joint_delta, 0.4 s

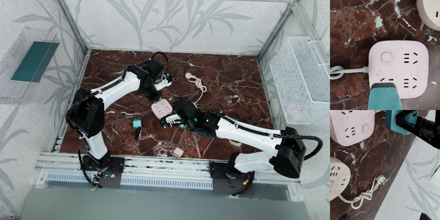R joints 62 73 51 -22 32 -77, 246 -43 186, 76 27 -59, 45 43 78, 63. L joints -33 101 81 -52 5 17, 320 74 124, 19 -22 -96, -79 -62 -1, 26. Camera -173 9 922, 47 2 -88, 5 -100 1

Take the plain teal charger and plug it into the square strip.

R508509478498531480501 L494501477498498508474
